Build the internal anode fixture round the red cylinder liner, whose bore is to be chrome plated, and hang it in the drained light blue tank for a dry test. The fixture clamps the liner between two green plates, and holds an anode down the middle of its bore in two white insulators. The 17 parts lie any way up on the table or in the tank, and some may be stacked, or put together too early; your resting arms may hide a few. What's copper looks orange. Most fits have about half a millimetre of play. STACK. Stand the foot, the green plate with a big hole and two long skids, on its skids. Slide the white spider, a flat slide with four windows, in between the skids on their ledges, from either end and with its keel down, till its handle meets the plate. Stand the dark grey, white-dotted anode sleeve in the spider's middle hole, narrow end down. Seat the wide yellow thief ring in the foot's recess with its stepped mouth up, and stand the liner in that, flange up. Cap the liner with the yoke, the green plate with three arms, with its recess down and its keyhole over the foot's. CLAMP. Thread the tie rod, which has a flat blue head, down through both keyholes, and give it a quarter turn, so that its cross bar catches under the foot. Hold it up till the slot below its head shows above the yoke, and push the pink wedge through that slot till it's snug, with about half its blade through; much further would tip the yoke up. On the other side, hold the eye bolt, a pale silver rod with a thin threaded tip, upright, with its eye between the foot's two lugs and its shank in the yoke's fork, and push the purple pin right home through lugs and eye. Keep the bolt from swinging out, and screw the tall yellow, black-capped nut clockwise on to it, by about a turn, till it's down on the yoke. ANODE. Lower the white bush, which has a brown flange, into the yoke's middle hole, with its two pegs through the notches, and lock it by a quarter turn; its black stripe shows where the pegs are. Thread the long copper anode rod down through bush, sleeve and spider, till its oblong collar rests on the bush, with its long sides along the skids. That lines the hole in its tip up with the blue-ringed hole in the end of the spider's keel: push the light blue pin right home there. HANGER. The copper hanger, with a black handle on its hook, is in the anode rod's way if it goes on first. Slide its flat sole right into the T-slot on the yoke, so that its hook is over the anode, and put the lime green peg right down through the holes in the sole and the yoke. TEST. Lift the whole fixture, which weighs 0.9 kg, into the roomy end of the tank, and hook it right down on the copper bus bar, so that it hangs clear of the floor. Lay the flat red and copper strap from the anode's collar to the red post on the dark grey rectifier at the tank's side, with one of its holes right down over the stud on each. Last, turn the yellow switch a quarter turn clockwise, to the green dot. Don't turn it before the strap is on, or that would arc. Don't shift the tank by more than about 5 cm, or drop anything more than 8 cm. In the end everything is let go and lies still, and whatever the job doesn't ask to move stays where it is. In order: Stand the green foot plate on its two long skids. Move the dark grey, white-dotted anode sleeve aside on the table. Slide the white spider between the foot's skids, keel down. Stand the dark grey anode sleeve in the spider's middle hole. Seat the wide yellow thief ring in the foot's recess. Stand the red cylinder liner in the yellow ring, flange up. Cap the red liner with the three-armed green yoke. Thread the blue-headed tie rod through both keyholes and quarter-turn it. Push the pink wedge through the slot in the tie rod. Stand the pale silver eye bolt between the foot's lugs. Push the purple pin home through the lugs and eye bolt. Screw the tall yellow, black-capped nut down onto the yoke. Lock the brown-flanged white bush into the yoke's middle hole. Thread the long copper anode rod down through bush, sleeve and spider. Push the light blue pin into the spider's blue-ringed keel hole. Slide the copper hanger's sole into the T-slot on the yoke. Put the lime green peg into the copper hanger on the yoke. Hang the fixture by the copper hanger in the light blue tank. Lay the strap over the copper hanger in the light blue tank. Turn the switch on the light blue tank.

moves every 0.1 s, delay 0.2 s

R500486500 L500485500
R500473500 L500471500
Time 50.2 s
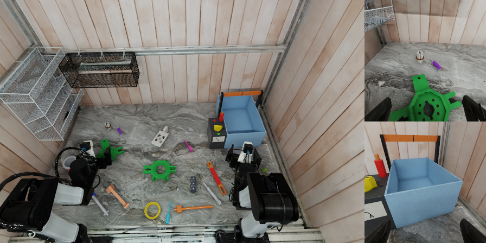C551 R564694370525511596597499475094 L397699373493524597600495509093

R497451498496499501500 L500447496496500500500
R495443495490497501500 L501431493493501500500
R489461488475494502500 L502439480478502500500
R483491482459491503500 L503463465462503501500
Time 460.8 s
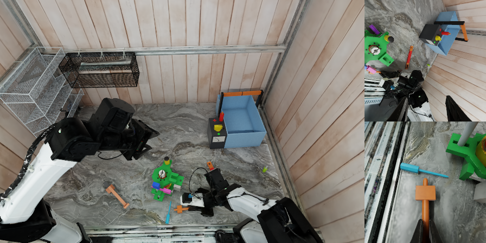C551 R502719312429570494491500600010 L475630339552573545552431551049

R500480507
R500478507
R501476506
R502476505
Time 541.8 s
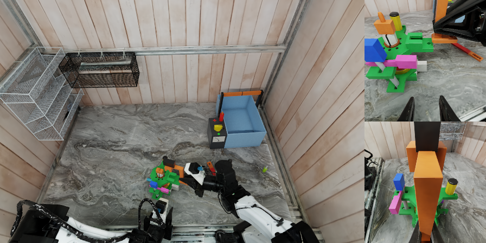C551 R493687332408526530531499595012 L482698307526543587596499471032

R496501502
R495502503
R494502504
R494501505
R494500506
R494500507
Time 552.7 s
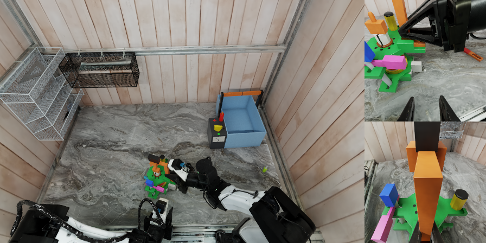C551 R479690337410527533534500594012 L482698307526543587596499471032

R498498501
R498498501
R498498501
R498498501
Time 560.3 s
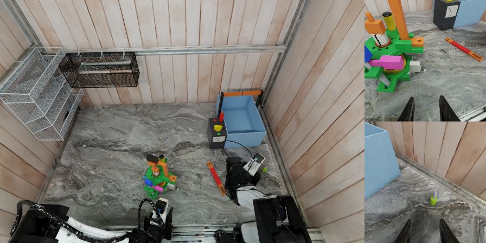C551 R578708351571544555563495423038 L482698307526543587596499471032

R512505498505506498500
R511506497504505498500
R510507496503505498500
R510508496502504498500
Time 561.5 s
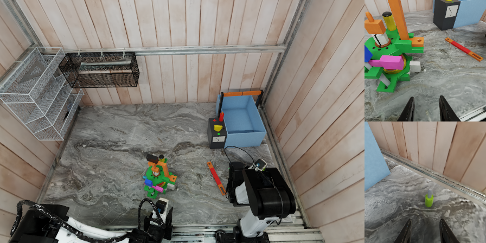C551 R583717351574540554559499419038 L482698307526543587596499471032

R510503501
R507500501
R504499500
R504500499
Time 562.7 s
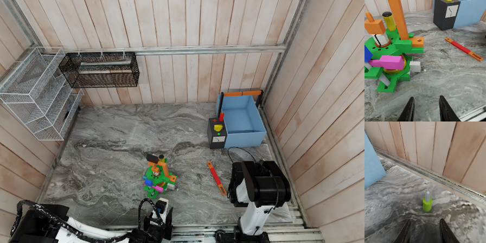C551 R586718352575539554559499419038 L482698307526543587596499471032

R501500498
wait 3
R507502502
R512504506501499499500
R515507510
R512505517502496500500
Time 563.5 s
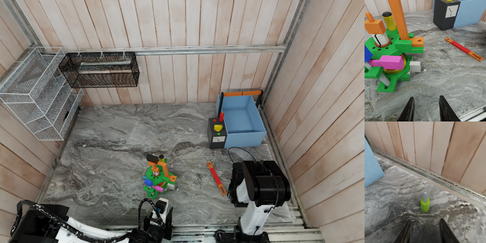C551 R587719351576539552557498418038 L482698307526543587596499471032

R507500522504495501500
R505496524506494501500
R501497519505495501500
R499498513503495501500
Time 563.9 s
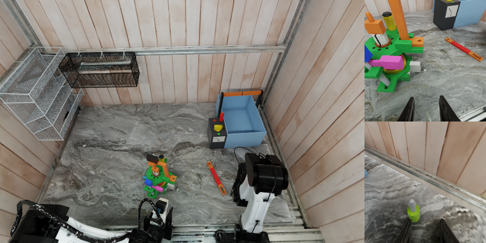C551 R593722352577539550555496417038 L482698307526543587596499471032

R496497511503496501500
R497497510503496501500
R497497510502497501500
R497498509502497501500
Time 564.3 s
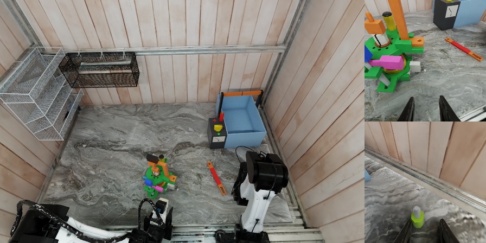C551 R593722354577539551557497418038 L482698307526543587596499471032

R497498508502497501500
R497499504
R498500503
hold
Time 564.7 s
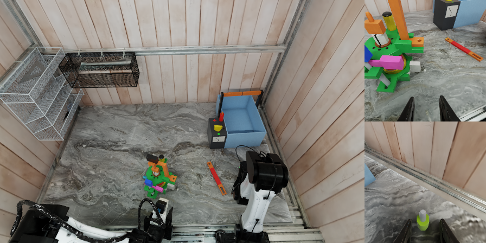C551 R593722356575538553558499419038 L482698307526543587596499471032

hold
hold
hold
R500500500499500500462
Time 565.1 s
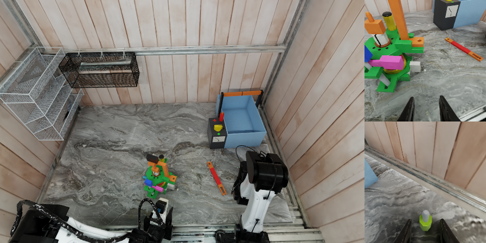C551 R593722356575538555559500419038 L482698307526543587596499471032

R500500500499500500462
R500500500499500500484
R500501499499500500489
R500501499499500500489
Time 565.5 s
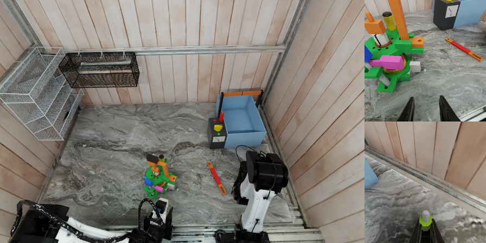C551 R593722356575538555559500419013 L482698307526543587596499471032

R500501499499500500489
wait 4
R500498499
R500495499
R500493499
R500491500
R500491500
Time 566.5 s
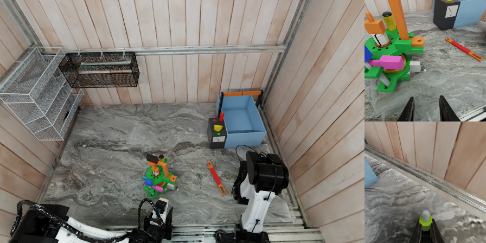C551 R593721356575539554559499419013 L482698307526543587596499471032

R500491500
R500492500
R500493500501501501490
R499495500
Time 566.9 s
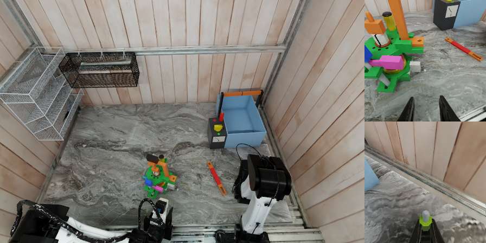C551 R593719356575539554559498419013 L482698307526543587596499471032

R499495500501501502490
R500494501502501502490
R501493501502502502490
R500494502502502503490
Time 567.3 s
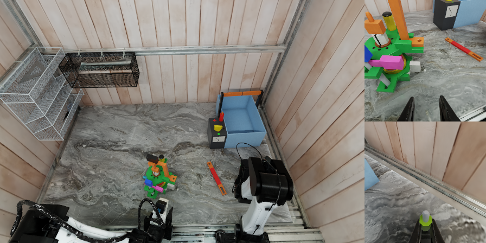C551 R592718355574541553559497419013 L482698307526543587596499471032

R499495502502502503490
R499495501502502504490
R500496500502502504490
R499496500502502504490
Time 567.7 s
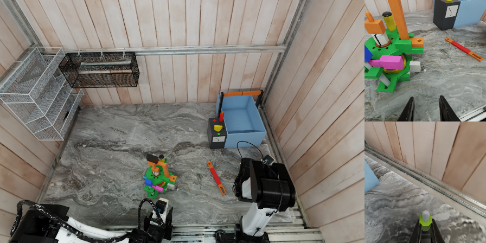C551 R592717355574542552558497419013 L482698307526543587596499471032

R499496501502501504490
R498496501502501504490
R499496501502502504490
R498496502502502505490
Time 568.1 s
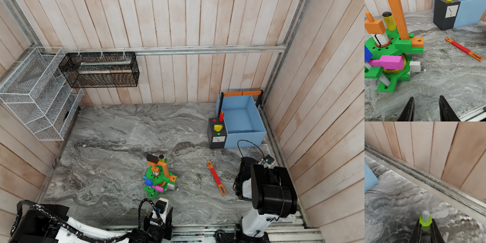C551 R592717355573545551558498418013 L482698307526543587596499471032

R499497502502502505490
R498497501502502506490
R498498500501502506490
R498498500501503506490
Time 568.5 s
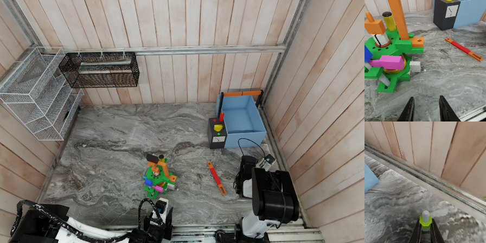C551 R592716355572548550557499418013 L482698307526543587596499471032

R498498501501503506490
R498498500501503507490
R498498499501503507490
R498498499501503507490
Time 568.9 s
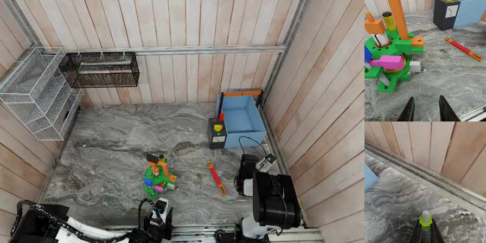C551 R591716354571552548556500417013 L482698307526543587596499471032

R498499499501503507490
R499499499500503507490
R499499498500504508490
R500498499500504508490
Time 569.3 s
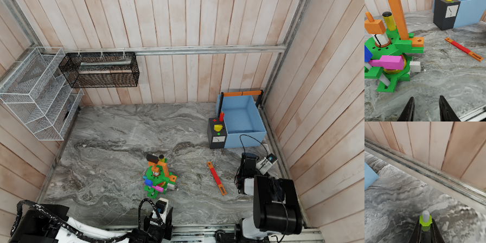C551 R590716354568557546555502416013 L482698307526543587596499471032

R499498498500504508490
R499499497500504508490
R499499497500504508490
R499499497500505508490
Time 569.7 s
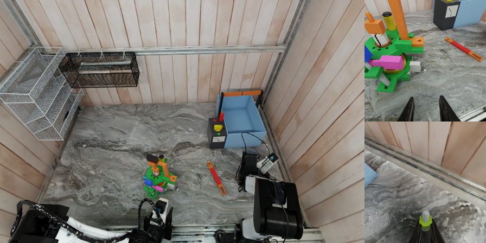C551 R589716353565563543553504415013 L482698307526543587596499471032

R499498497500505508490
R498498497500505509490
R499498497500505509490
R498498497499504509490
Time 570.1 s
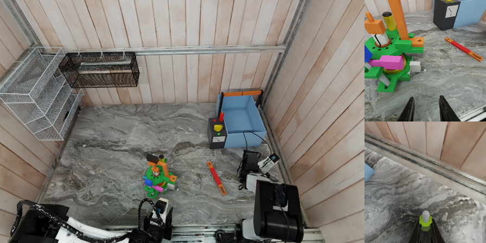C551 R588717352561568540550505414013 L482698307526543587596499471032

R498498497499504510490
R499498497500504507490
R500498498501503505490
R500498499501503503490
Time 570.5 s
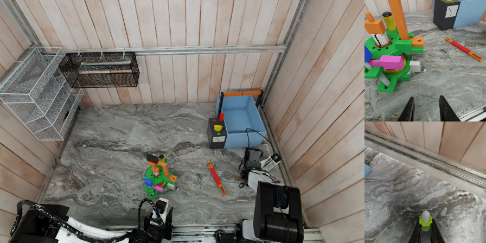C551 R588716352557574537548507412013 L482698307526543587596499471032

R501497500502502502490
R502496501502502501490
R502495502503502500490
R502495502502502500490
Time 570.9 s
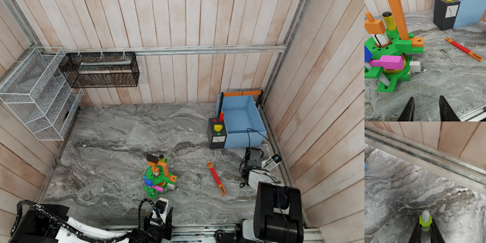C551 R587717351555576535547507412013 L482698307526543587596499471032

R502496502
R502497502
hold
hold
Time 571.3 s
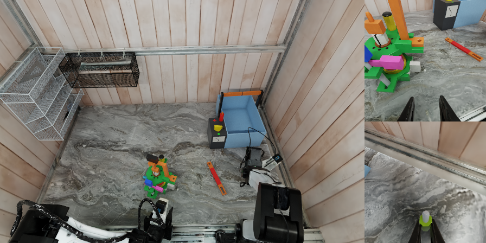C551 R587716351555576536545509411013 L482698307526543587596499471032

hold
R499501498499501502490
R498501497498502505490
R497501497498502508490
R495501497497502510490
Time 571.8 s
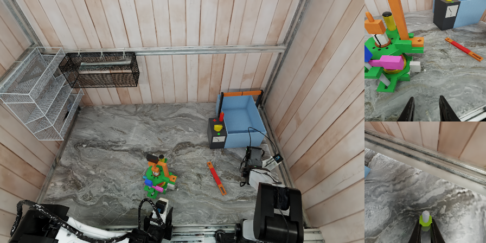C551 R588716351555576535545509411013 L482698307526543587596499471032

R493503495496502511490
R492504494496502511490
R491505493495502512490
R491506492495502513490
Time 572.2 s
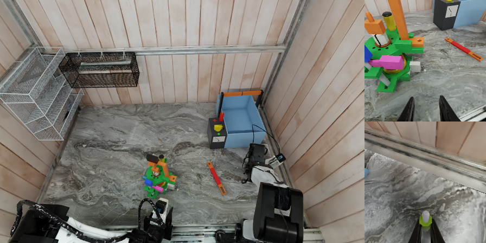C551 R587715351550581532541511409013 L482698307526543587596499471032

R491506492494502513490
R490507491494502514490
R489508491493502514490
R489509490493502515490
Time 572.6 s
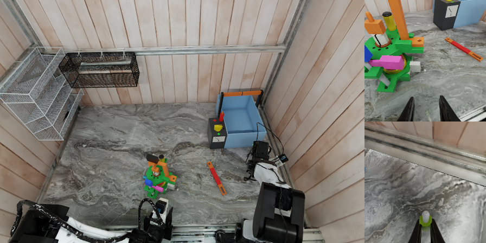C551 R587714350542586529536513408013 L482698307526543587596499471032

R488510490492502516490
R488511489492503516490
R487511489492502516490
R486511489492502516490
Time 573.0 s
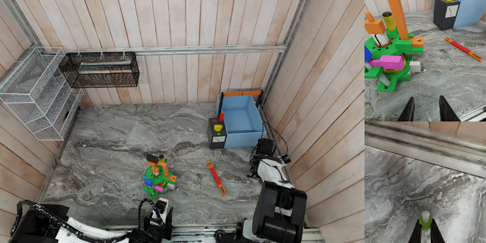C551 R586713349533591524531514406013 L482698307526543587596499471032

R486511489492502516490
R487510490492502516490
R487510490492502515490
R487509490492501514490
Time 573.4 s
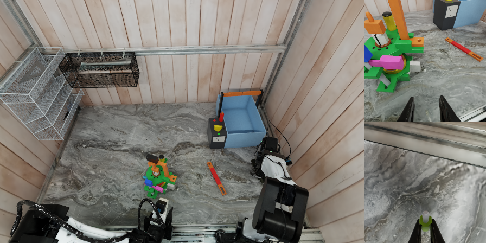C551 R584714347522596520526514404013 L482698307526543587596499471032

R487509489493501514490
R487509489493501513490
R487508489493501513490
R487508490493501513490
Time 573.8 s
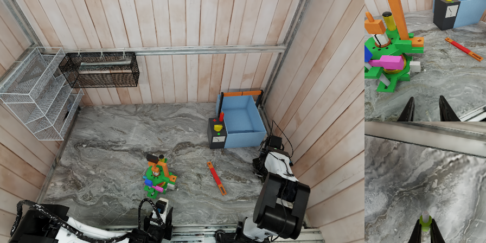C551 R583714346512598516522513403013 L482698307526543587596499471032

R488508491493501514490
R488508490493502514490
R487508490493501514490
R486507489493501514490
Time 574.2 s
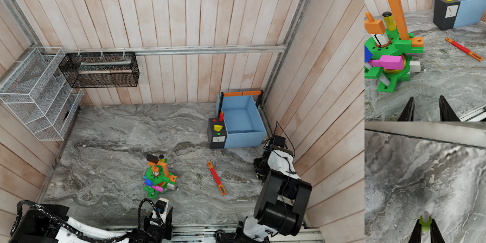C551 R582714345504599512518512402013 L482698307526543587596499471032

R486507489493501514490
R486507489492501514490
R485507489492501515490
R485507489492501515490
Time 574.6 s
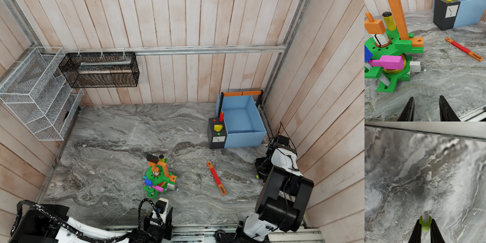C551 R581714345495599510514510402013 L482698307526543587596499471032

R484506488492501516490
R484506487492501516490
R484506487492501516490
R483506487492501516490
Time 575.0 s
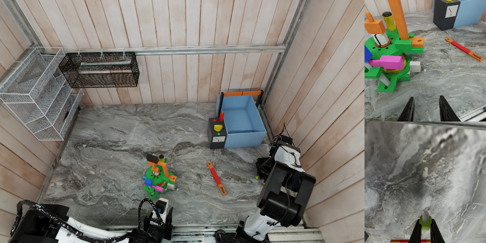C551 R580714344486599507510508401013 L482698307526543587596499471032

R482506487492501517490
R482506487493501518490
R482510487493501517490
R482514487493500517490
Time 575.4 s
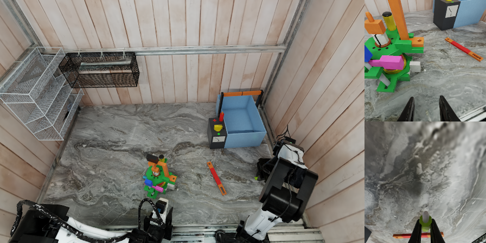C551 R579715343477597504505505400013 L482698307526543587596499471032

R483512488494499514490
R485509490495498511490
R486505491496498509490
R486504491496498508490
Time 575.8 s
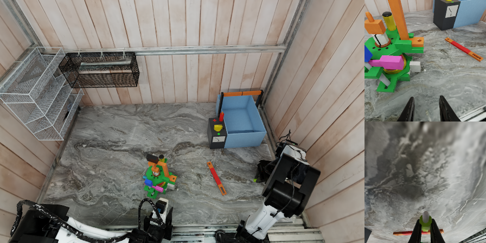C551 R578717342468595502502503400013 L482698307526543587596499471032

R486504491496498508490
R487504490495498507490
R488504491496498506490
R491503492497498505490
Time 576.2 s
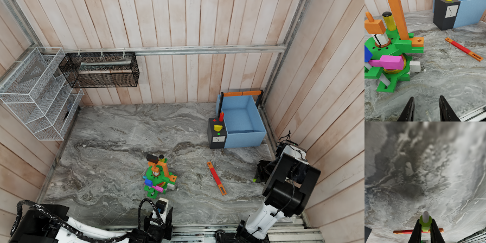C551 R578718341466594501503502400013 L482698307526543587596499471032

R494502495498499503490
R495502496
R497502497
R498501498
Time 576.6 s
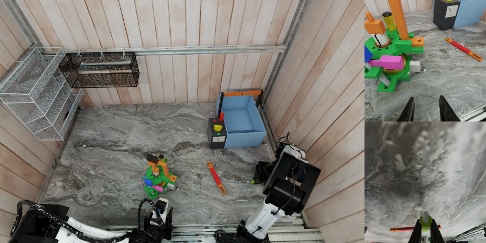C551 R576718340462593499504500400013 L482698307526543587596499471032

hold
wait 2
R500506500
R500512500
R501515501
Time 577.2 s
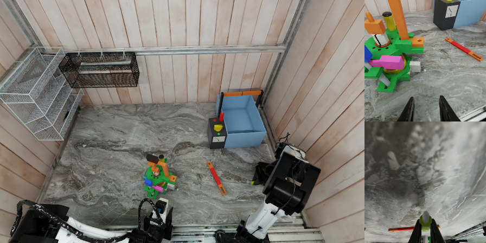C551 R575718339462592498504499400013 L482698307526543587596499471032

R503514504
R505509506502501497490
R505505506502501497490
R505502506502501497490
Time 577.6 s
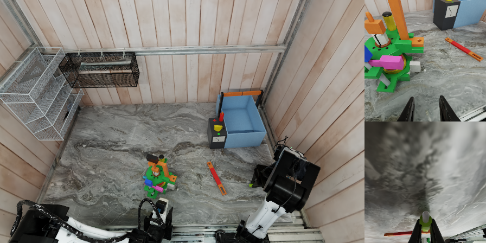C551 R574722338460592496504497400013 L482698307526543587596499471032

R504502505
R504501504
R504501504
R503501503
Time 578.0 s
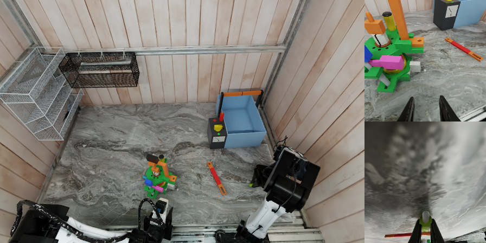C551 R574723338461592497504498400013 L482698307526543587596499471032

R502501502
R502501501
hold
hold
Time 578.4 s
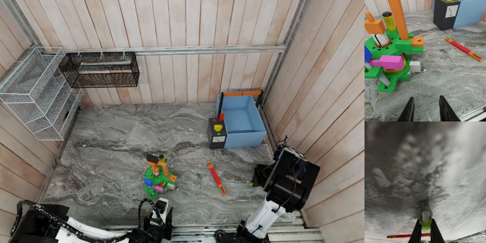C551 R575723339462592498503499400013 L482698307526543587596499471032

R501500500500499500527
R501500500500499500527
R501500500500499500520
hold
hold
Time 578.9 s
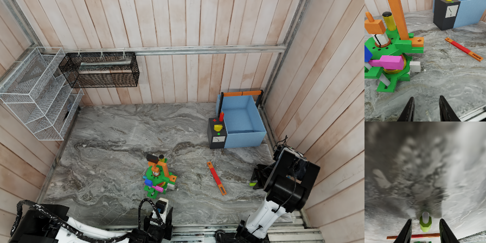C551 R575723339462593498503499400038 L482698307526543587596499471032

hold
hold
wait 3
R499493501
R498487501
